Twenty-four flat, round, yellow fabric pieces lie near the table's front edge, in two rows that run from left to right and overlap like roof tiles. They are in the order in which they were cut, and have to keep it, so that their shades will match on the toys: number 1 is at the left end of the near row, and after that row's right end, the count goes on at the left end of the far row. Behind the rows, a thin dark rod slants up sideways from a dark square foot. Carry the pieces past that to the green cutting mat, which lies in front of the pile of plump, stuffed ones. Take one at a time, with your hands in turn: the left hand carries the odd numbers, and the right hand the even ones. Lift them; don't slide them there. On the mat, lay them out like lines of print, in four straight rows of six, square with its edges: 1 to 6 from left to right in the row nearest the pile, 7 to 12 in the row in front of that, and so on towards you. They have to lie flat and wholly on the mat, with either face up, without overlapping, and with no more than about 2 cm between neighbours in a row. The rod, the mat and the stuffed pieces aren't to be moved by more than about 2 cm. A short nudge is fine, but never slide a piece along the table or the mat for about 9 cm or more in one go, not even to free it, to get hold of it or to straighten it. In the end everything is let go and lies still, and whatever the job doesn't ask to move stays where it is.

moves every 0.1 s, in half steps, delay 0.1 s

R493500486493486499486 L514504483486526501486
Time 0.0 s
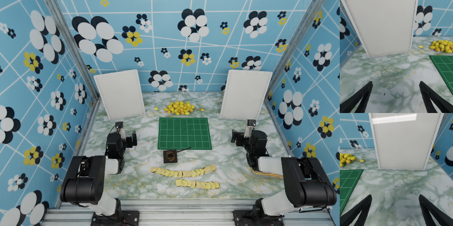C551 R598700378505543590600501494093 L442699377499538592600500501093

R486502470484472497486 L528508464472554502486
R473500448474452497478 L549506436457576508479
R463498432467438496485 L576498420450590513485
R447504414458422491478 L602510392441598521478
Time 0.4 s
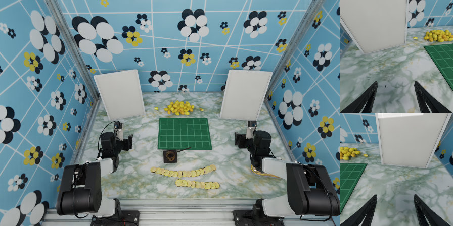C551 R598700373493551586600500508065 L443699372518552583597502477066

R438508400452412488486 L609530364431600526486
R429512383448404485493 L610542342428596536486
R426518367446398480500 L608540332431594541493
R424518355445396475500 L599530330437592549500
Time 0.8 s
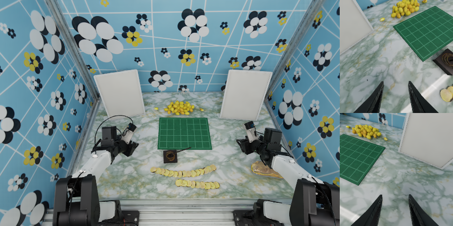C551 R590699359467572561586496552051 L463702353541580543571501430045

R427514347449396470500 L581524336447588557500
R432510348453398466500 L564520350457584563500
R436506349458400462500 L549520361464582567500
R448502360465408460500 L531524380474580567500
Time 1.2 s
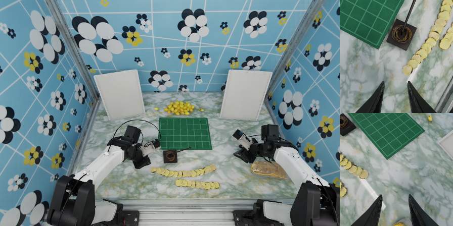C551 R580700342460588527550497587051 L478705331528596509530500405045

R463500370471416457500 L519522401483578567500
R478494390480430462500 L499522433491552550500
R488492409484442466500 L487520463496528533500
R500492438488464477500 L479510485499508520500
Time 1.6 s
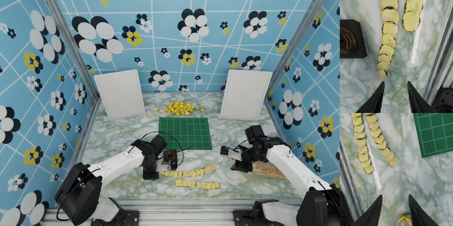C551 R574700329469595508518498598051 L483709322508600500502500400045

R507492461492480485500 L482504490497502513500
R509492476494492492500 L485504490495502509500
R506490484495494496500 L488502487494502508500
R503488487 L488500487495502506500
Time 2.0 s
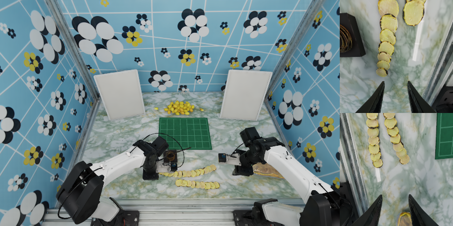C551 R574701326475597504510499599051 L482709322505600501502501400045

R502488486 L490500487495502506500
R502490488 L492500488496502505500
R501496490 L494500492
R500498494 L497500495
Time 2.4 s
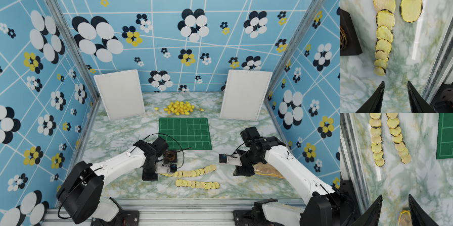C551 R574699324475597502509500600051 L480709321503600499501499400045

hold
hold
hold
hold
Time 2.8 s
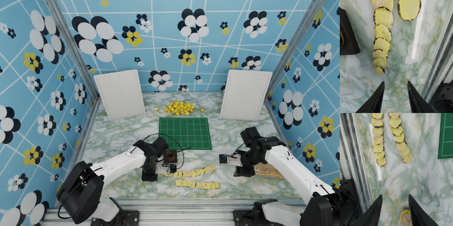C551 R575699324475597501509501600051 L480709320502600499501499400045

L525494498500492497500
L552490494501482496500
L591486491501470493500
L620484494502458491500
L636490494502448488500
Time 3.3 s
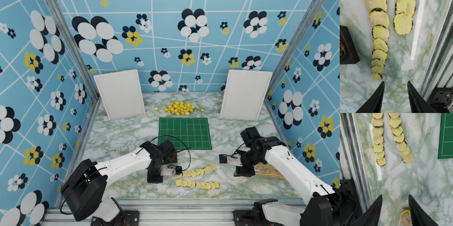C551 R575699324475597501509501600051 L494708317503600499507499400045

L639498494502442488500
L616516496502444491500
L599528500504446493500
L560530506503458497500
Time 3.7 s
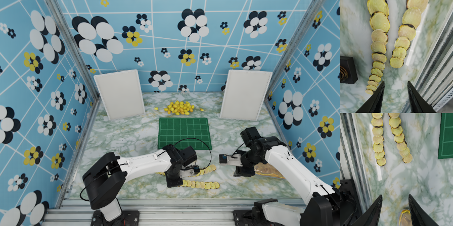C551 R575699324475597501509501600051 L509711314504600499524498403045

L533526510501470498500
L518514515504480498500
L516508516504486498500
L516504516505490497500
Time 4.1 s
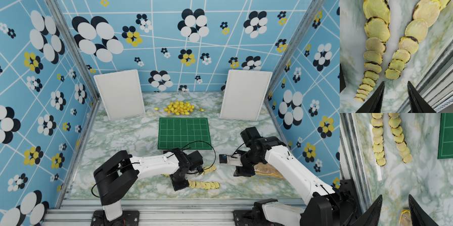C551 R574699324475597502509501600051 L511714313501600499533498406045

L514502514504492495500
L515500513504492495500
L515500513504494495500
L515500513504494495500
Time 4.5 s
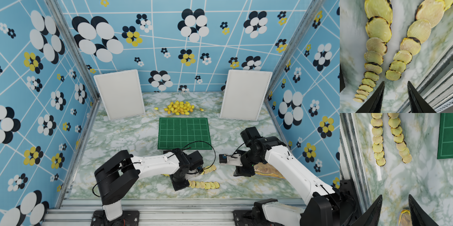C551 R574699324475597502509500600051 L511715314501600499534499406045

L514498512504494495500
L511498509503496497500
L505498507
hold
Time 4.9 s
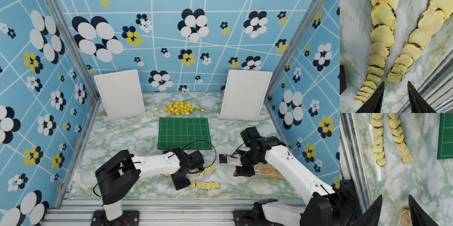C551 R574699324475597502509500600051 L513715315503600500536499407045

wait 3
L497504500
L496508499497500503500
L494514498498500506500
L493516496498500506500
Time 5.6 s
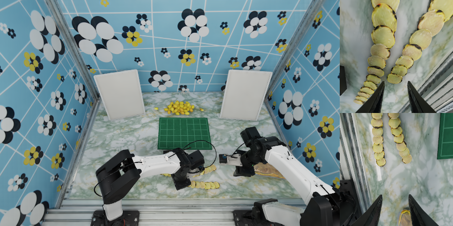C551 R574699324475597502509500600051 L513716315502600500536499407045

L493516496498500506500
L493516496498500506500
L493518496498500506500
L490518497496500507500
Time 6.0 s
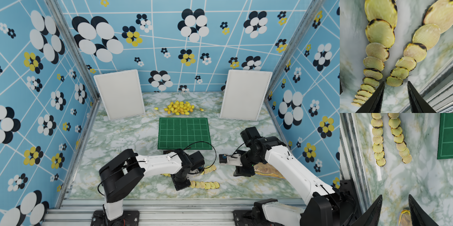C551 R574699324475597502509500600051 L512718315499600499536499407045

L490518497496500507500
L490520494496500507500
L500500500500500500500
hold
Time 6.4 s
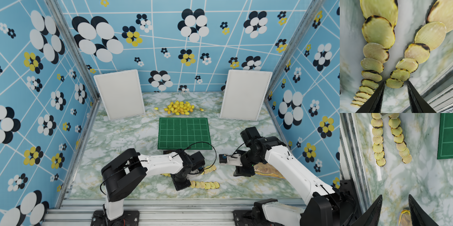C551 R574699324475597502509500600051 L512719315498600498536499407045

hold
hold
R497498495500498500493 L496500502500500500478
R493498489502496501493 L495500503500502500478
R487496481500492503500 L493498502500502500489
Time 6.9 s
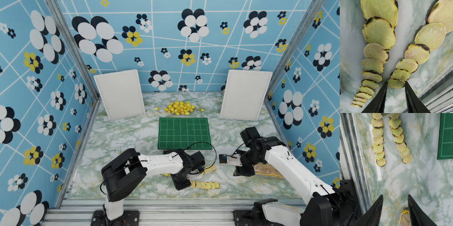C551 R573699324475597502507500600045 L512719315498600499536499407032

R482494475500490503500 L493496502501502498492
R475496468499490504500 L499478504504500493493
R471498463497488503500 L505462507506500487493
R465502460496490502500 L493432523508502478490
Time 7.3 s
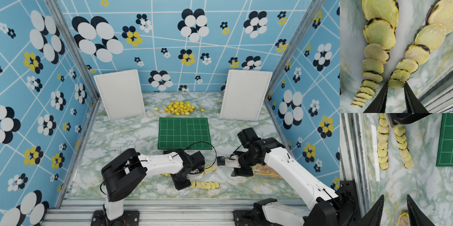C551 R568697322472596503498497600045 L513717316501600500537500407032

R461506459493492499500 L480406536512504471490
R449510465493496496500 L453388565511498468490
R440512475494500495500 L433386582510494469490
R429516488496504492500 L423408607507484477490
